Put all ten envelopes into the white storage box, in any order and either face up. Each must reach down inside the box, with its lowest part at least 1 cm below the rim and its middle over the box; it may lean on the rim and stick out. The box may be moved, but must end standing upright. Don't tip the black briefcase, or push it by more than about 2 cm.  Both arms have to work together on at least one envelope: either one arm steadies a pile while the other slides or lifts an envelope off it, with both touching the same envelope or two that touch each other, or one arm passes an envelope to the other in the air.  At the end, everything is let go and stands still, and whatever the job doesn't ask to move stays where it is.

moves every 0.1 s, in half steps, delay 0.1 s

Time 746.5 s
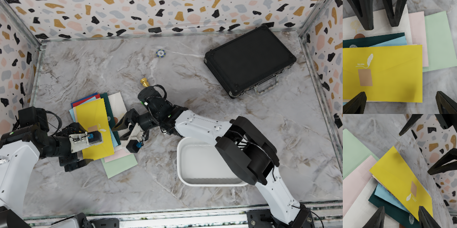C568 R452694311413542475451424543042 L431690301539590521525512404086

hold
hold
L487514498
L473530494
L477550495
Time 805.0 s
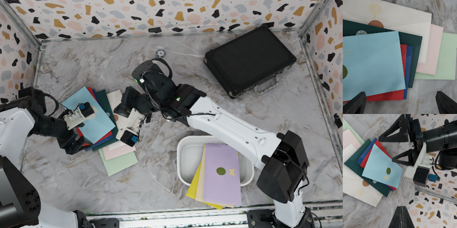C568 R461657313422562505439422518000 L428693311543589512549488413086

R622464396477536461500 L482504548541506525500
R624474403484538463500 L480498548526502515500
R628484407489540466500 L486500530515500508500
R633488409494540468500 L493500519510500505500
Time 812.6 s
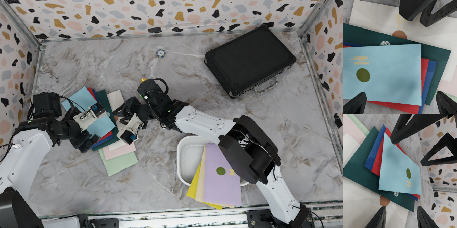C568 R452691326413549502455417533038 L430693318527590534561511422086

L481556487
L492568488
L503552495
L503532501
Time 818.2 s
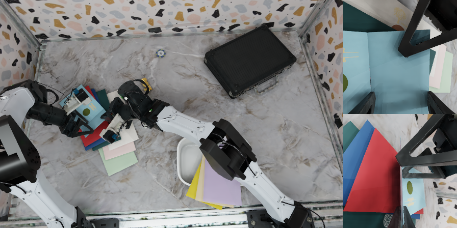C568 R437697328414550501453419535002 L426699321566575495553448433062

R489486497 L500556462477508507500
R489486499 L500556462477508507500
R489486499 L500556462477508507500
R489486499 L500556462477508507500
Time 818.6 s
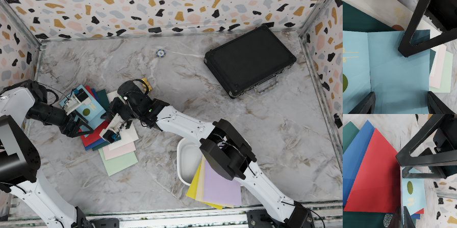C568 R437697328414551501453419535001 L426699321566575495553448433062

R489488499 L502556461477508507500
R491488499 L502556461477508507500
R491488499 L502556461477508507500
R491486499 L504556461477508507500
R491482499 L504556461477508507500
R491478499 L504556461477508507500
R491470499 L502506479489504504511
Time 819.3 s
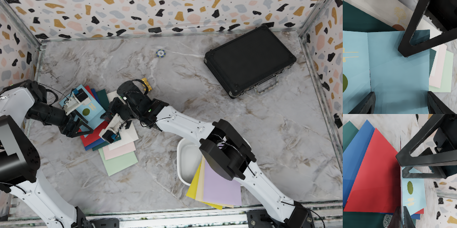C568 R437697328414551502453419535001 L426699321566575495553449433062

R491462499 L501458496500498500511
R499432498521488506500 L486430483503498503521
R508404499539476504500 L472404471508500506514
R528386503549470503500 L479416469508500504507
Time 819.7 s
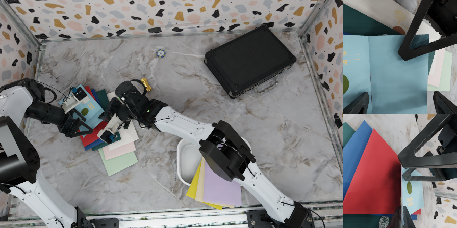C568 R435695328414551503452417528001 L424695322565576498554451432086

R551370507553468502500 L488438470
R580360514539474502500 L503468472496504501500
R606370516524482503500 L510484474492506501500
R613386504502496493500 L514492477509512516500
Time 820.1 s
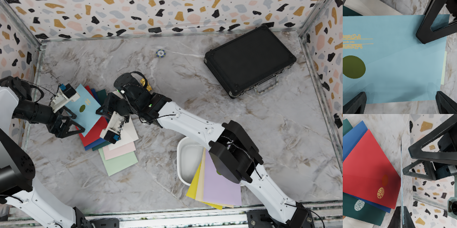C568 R439681327413549503451413505001 L420689321564577502556455431086

R602392484487506485500 L519498479525520532500
R593398443478514478500 L522514484541524543500
R597410410472522471500 L515526501554524552500
R611428389466530465500 L504534513561520554500
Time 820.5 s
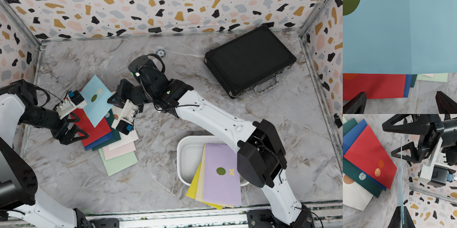C568 R453663325417555506446417511001 L425690316553585507554473420086

R620440384464534461500 L497534524566518555500
R629458391467540462500 L490518533551512540500
R635470398469544462500 L484504537536506528500
R641480404476546464500 L482498535522502516500
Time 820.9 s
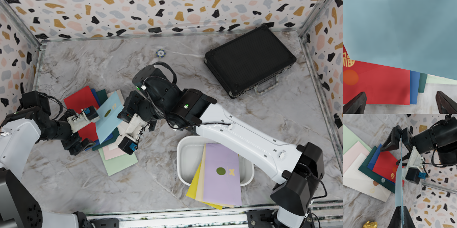C568 R467652307427567510438428531001 L426693316537590523550502413086

R642484406481548466500 L489500518512500511500
R648490411486548469500 L496502506506500506500
R651494414488550470500 L498502501504500505500
R653498420495550478500
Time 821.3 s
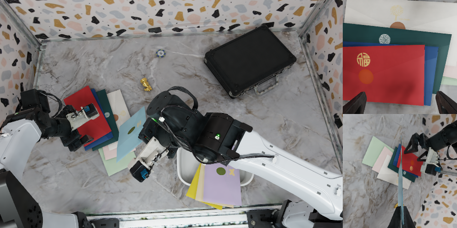C568 R481647293437575518437436545001 L425694318534590527550507414086

R654502423501550483500 L501496502
R658510428506550487500 L503496501
R658508435510550491500
R656516442513548500500
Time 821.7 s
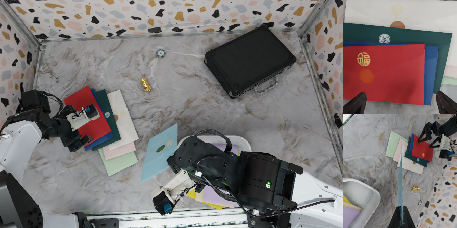C568 R500645277445577531444438555001 L425693318533590528549509413086

R656520448517546507500
R659532451521546514500
R660536455525546519500
R642556471524544524500
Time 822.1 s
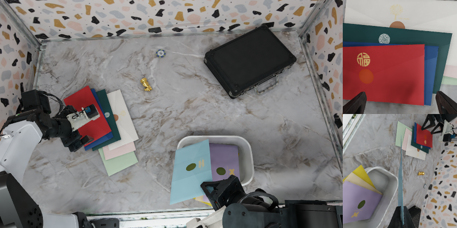C568 R520646262444571543457430557001 L425694318533590528549509413086

R624572494525544526500
R590556526521542519500
R558526542517536513500
R537500549510530511500
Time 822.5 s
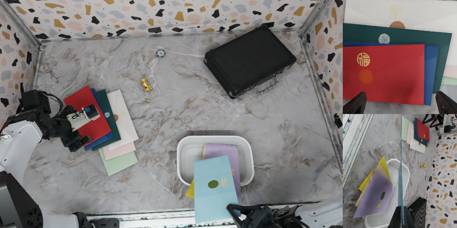C568 R534655253441561552469423555001 L425694318533590528549509413086

R529500539510520505500
R527504531510514499500
R526508529510510497500
R520508523509506495500
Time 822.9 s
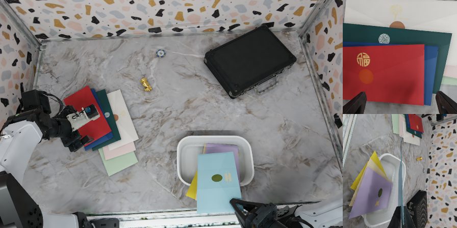C568 R536654256443557559478421557001 L425694318533590528549509413086

R514506517506504494500
R506502506
hold
hold
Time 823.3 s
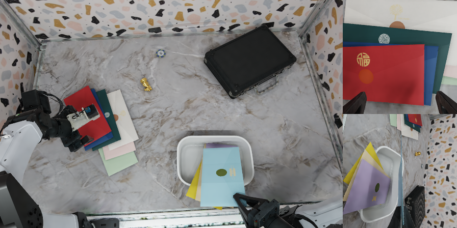C568 R538655259446557562479419555001 L425694318533590528549509413086

hold
R497500497
hold
hold
hold
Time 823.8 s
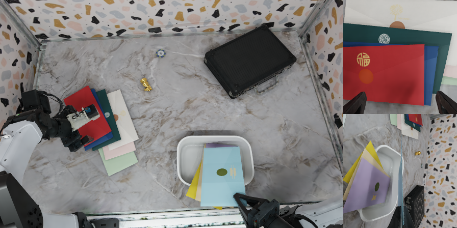C568 R538655259446557562478419555001 L425694318533590528549509413086

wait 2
R497530505 L501498497
R497562511 L503498495
R499590515 L503498495
R495596512 L501496497
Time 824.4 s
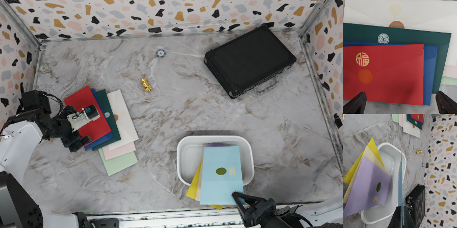C568 R539664262449556565477418553001 L425694318533590528549509413086

R488560502494494506534
R483528493494494506534
R481504487494494506522
R486502490495494504500
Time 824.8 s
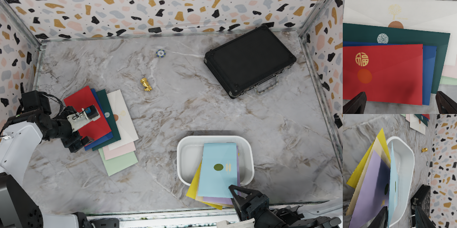C568 R539670263447556564478418553034 L425694318533590528549509413086

R493504492494496502500
R496506493496496501500
R503496472
R512486452
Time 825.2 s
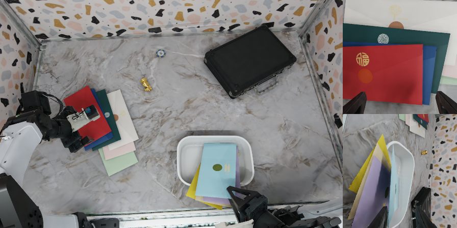C568 R538670262445556562479419554034 L425693318533590528549509413086

R520474437
R527460445499510504500
R508436493492522496500
R484414535487528485500
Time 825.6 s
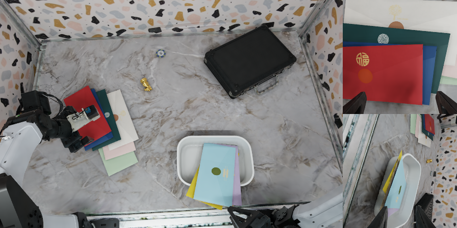C568 R537669248443560557471421554034 L425693318533590528549509413086

R442434567473522475500
R413474562465498463500
R388524551459478457500
R367544532451466459500
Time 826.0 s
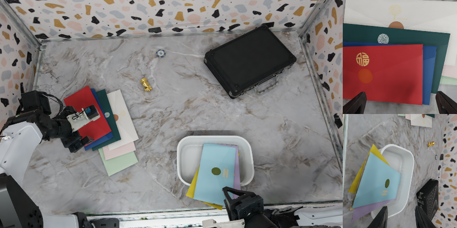C568 R529659264466575557477435572034 L425693318533590528549509413086

R354550528449456479500
R352546531451452497500
R357530539452452513500
R352524543456452520500
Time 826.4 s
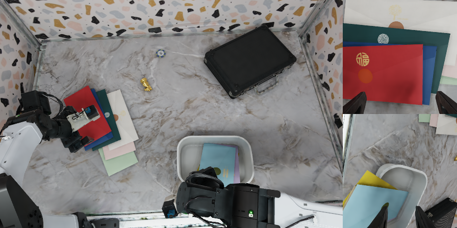C568 R512669272473589535461456581034 L425693318533590528549509413086

R351526548462450527500
R356526550469450533500
R361524557477450541500
R361518564484450547500
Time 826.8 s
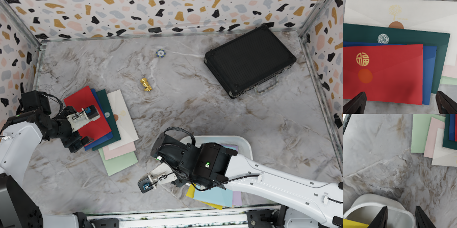C568 R492676284461591514451467581034 L425693318533590528549509413086

R363516571489450552500
R364514575494452554500
R369514582507452561500
R373512583520452563500
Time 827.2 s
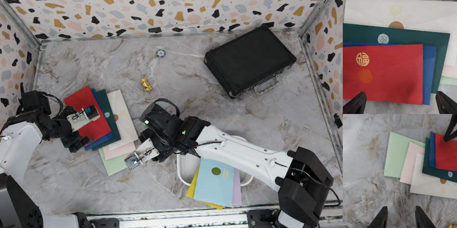C568 R474683298442582500444461573034 L425693318533590528549509413086

R373516595528452567500
R367516610535452569500
R382518603541456569500
R404524587547458567500
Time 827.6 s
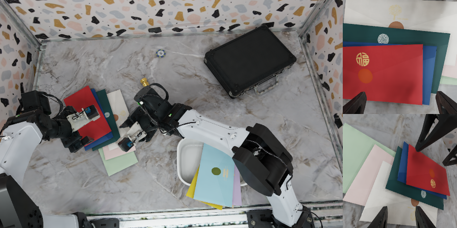C568 R455693319420560496447434553034 L425693318533590528549509413086

R441506544535468550500
R459484515524476534500
R474466498514484523500
R480462496507488517500
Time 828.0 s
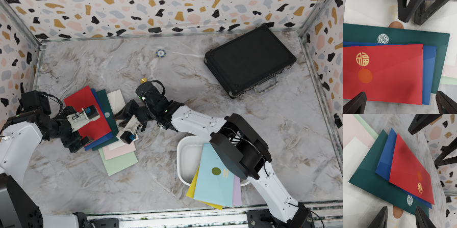C568 R449698325412548494454421540034 L425693318533590528549509413086

R486476494504490511500
R490482495501492508500
R492490496499494504500
R497500497
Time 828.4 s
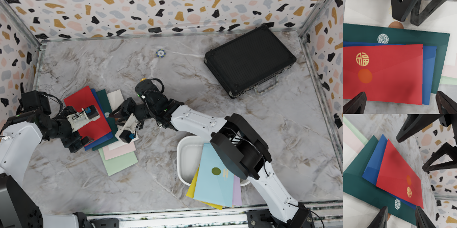C568 R447694325410543492457417535034 L425693318533590528549509413086

R499508496
R501514497
R504516499
R504514499
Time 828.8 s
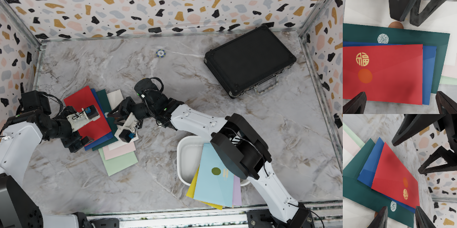C568 R447693325409542491458416535034 L425693318533590528549509413086

R502510499
R502506499
R502504499
hold
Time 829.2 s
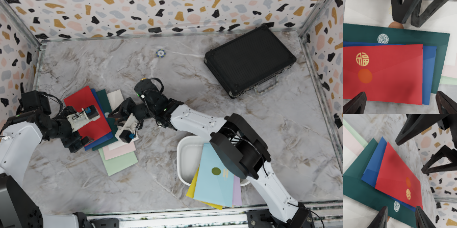C568 R447694324410542491457417536034 L425693318533590528549509413086

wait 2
L489518493
L479534488
L481554487
L486572490
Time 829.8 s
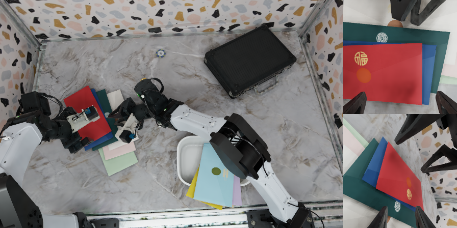C568 R447694324410543491457417536034 L425695317533590528550509414086

L494564496
L495552497
L496538499
L495534497
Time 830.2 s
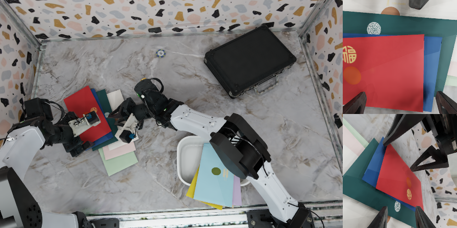C568 R447694324410543491457417536034 L424701316533590529549510414086

L494536494494502500500
L493538492491502499500
L489534499491502499500
L485528507491500499500
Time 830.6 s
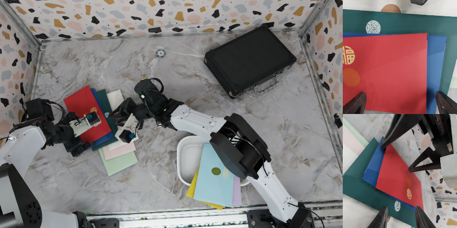C568 R447694324410543491457417536034 L424703316533590528549509413086

L487534498482500497500
L490544482473500494500
L496552461466498492500
L500556448466498492500
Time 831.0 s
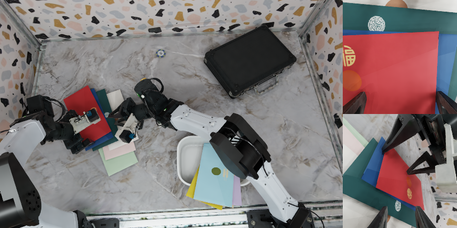C568 R447694324410543491457417536034 L423705319535591524549504413086

L502554441469500495495
L505554436470500497495
L507556431468500498491
L510558425466500498493
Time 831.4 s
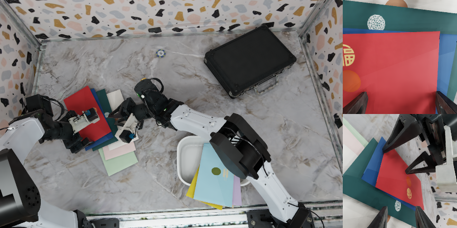C568 R447694324410543491457417536034 L423705318537590523550502413081

L510554427461500496490
L509548430456498493494
L505542437450498489500
L500538448445498486500
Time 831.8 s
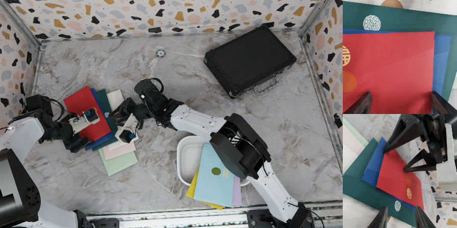C568 R447694324410543491457417536034 L423705317539590518549497413071

L500534454444500482494
L499534458443500480494
L497534463445502480500
L494534468448502481500
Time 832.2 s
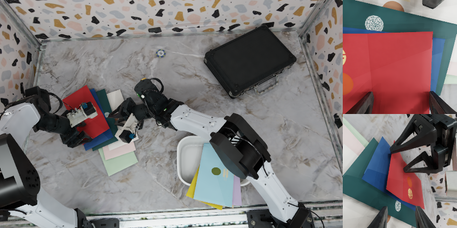C568 R447694324410543491457417536034 L423703318547588503549477416067

L495538470450502480494
L497542470452504482494
L496544474452504480495
L495546477452504480500
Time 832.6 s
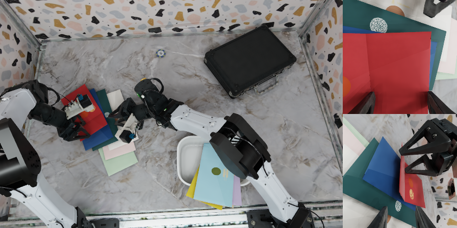C568 R447694324410543491457417536034 L422701320556582489545459421062

L496550474462504485500
L499554471472506492500
L498558469480506498500
L495558470481506500500
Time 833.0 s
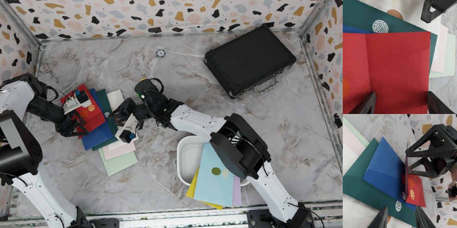C568 R447694324410543491457417536034 L422700320561577483543450425062

L494558468481506500500
L496558468481506500500
L497558470481506500500
L497558470481506500500
R484500501 L494558468481506500500
R467502502 L495558470481506500500
R451502503 L497558470481506500500
R443508499 L497558470481506500500
R443520487 L494558468481506500500
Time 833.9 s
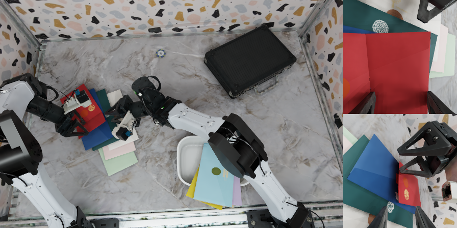C568 R443692327409541492459416535034 L422700320561577483543450425062

R445526484 L495558470481506500500
R454526487 L495558470481506500500
R462524493 L497558470481506500500
R473520496 L497558470481506500500
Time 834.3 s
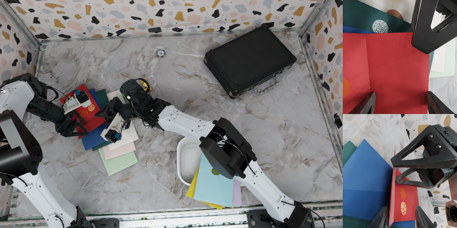C568 R435694325409541492458416535034 L422700320561577483543450425062

R480518498 L495558470481506500500
R488516495499500496466 L494558468481506500500
R490514495499500498466 L495558470481506500500
R488506495502500499487 L496560468479506500500
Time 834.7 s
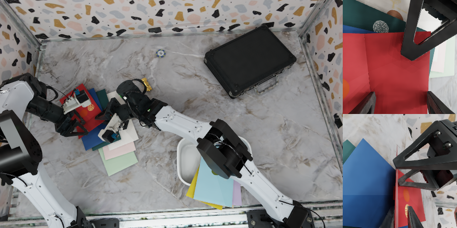C568 R434697325411544491456419537001 L422700320561577484543450425061

R487492498506500504500 L498560467479506500500
R485492499506500504500 L498560467479506500500
R487492498506500504500 L498560467479506500500
R487488498 L498560467479506500500
R489484497 L500558466479508500500
